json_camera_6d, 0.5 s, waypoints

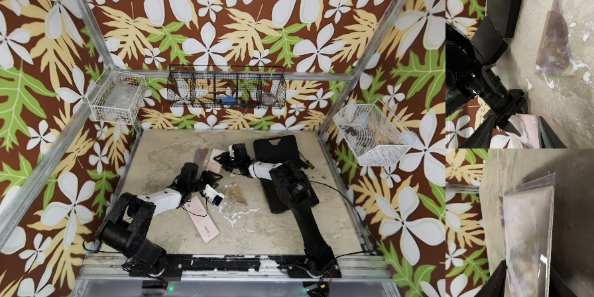R -31 67 1039, -76 -5 65, 48 64 60, 39. L -21 150 878, 73 -4 68, -39 79 47, 49. Camera 882, 1 -63 -78
{"right": {"position": [-0.031, 0.067, 1.039], "rotation": [0.449, -0.766, 0.461, 0.477, 0.641, 0.601], "gripper": 0.039}, "left": {"position": [-0.021, 0.150, 0.878], "rotation": [0.556, 0.611, -0.564, -0.395, 0.791, 0.468], "gripper": 0.049}}

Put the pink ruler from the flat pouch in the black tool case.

{"right": {"position": [0.030, 0.103, 1.008], "rotation": [0.382, -0.804, 0.456, 0.704, 0.573, 0.419], "gripper": 0.040}, "left": {"position": [-0.021, 0.150, 0.878], "rotation": [0.555, 0.611, -0.564, -0.396, 0.791, 0.466], "gripper": 0.050}}
